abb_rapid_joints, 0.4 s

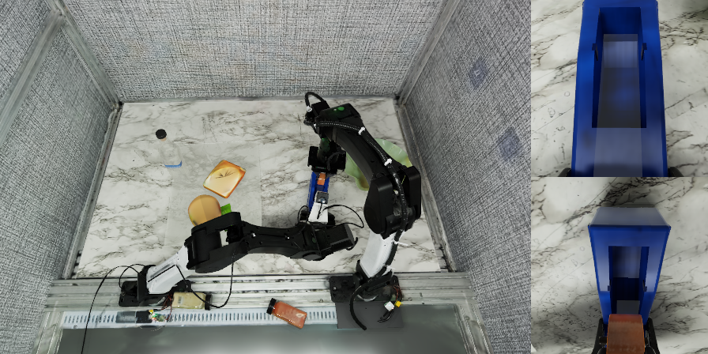R joints 19 105 94 -82 -2 30, 309 -195 142, -7 1 -100, -20 -98 0, 18. L joints -79 134 95 -21 -51 -53, 228 -180 44, 82 -15 -55, -19 -98 -1, 53. Camera -167 -19 965, 50 0 -87, -2 -100 -1
T_ROB_R: MoveAbsJ [19.1,105.2,94.3,-82.1,-2.2,29.5], vmax, fine, tool0;
T_ROB_R: g_MoveTo 18.1;
T_ROB_L: MoveAbsJ [-78.8,133.9,94.5,-20.6,-51.1,-52.8], vmax, fine, tool0;
T_ROB_L: g_MoveTo 53.3;

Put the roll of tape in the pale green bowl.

T_ROB_R: MoveAbsJ [16.4,105.6,94.4,-81.8,-2.2,30.0], vmax, fine, tool0;
T_ROB_R: g_MoveTo 11.2;
T_ROB_L: MoveAbsJ [-78.7,133.9,94.3,-19.9,-50.0,-52.7], vmax, fine, tool0;
T_ROB_L: g_MoveTo 84.2;
